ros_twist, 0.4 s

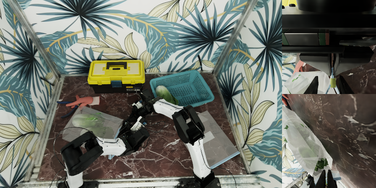R 349 57 60, -20 80 -57, -26 -60 -76, 5. L 324 61 71, 89 18 -42, -24 -60 -76, 32. Camera -97 2 996, 56 -2 -83, -3 -100 1

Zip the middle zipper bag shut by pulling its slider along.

right_twist: {linear: {x: 0.001, y: 0.001, z: 0.000}, angular: {x: 0.00, y: 0.00, z: 0.00}}
right_gripper: {position: 0.000}
left_twist: {linear: {x: -0.001, y: -0.001, z: -0.002}, angular: {x: 0.00, y: 0.00, z: 0.00}}
left_gripper: {position: 0.034}
